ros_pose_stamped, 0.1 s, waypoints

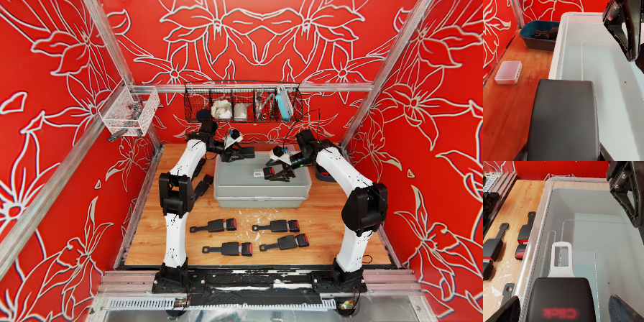R 362 -56 239, -6 86 -50, 100 8 2, 71. L 474 65 228, 8 -90 -43, -100 -8 -1, 48. Camera -129 66 887, 65 0 -76, 0 -100 0
right_pose: {position: {x: 0.3622, y: -0.0558, z: 0.2391}, orientation: {x: -0.585, y: -0.640, z: -0.344, w: 0.361}}
right_gripper: {position: 0.0705}
left_pose: {position: {x: 0.4740, y: 0.0651, z: 0.2276}, orientation: {x: 0.619, y: -0.575, z: 0.396, w: 0.359}}
left_gripper: {position: 0.0481}

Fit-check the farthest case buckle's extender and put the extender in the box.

right_pose: {position: {x: 0.3602, y: -0.0558, z: 0.2323}, orientation: {x: -0.589, y: -0.632, z: -0.337, w: 0.374}}
right_gripper: {position: 0.0283}
left_pose: {position: {x: 0.4722, y: 0.0651, z: 0.2352}, orientation: {x: 0.620, y: -0.575, z: 0.403, w: 0.350}}
left_gripper: {position: 0.0041}
